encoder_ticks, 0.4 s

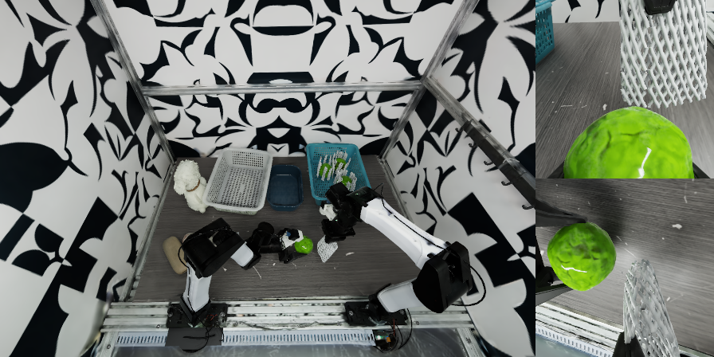R joints 27 84 70 -74 -15 17, 209 -151 141, -8 24 -97, 17 -95 -25, 2. L joints -45 112 34 59 35 14, 224 -68 59, 12 -95 -30, -99 -12 -4, 67. Camera -127 63 907, 63 0 -78, -1 -100 0
2352,3002,2843,1208,1882,2241,2,1534,3319,2433,2718,2442,2203,67

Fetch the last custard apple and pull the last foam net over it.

2392,3038,2811,1258,2014,2312,0,1535,3329,2425,2690,2436,2203,56
